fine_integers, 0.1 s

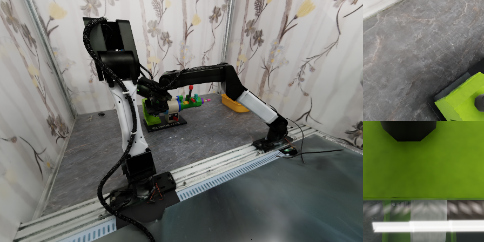R 354 163 109, 72 0 -70, 0 -100 -1, 37. L 444 262 259, 54 -45 -71, -59 -80 7, 35. Camera -328 326 430, 80 -37 -48, -42 -91 0
35445,16291,10944,-28910,78,-12192,3706,44387,26171,25934,25377,-7945,10139,3499

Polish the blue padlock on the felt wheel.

35163,16210,10701,-28989,-13,-12093,0,44384,26172,25926,25381,-7936,10136,3612
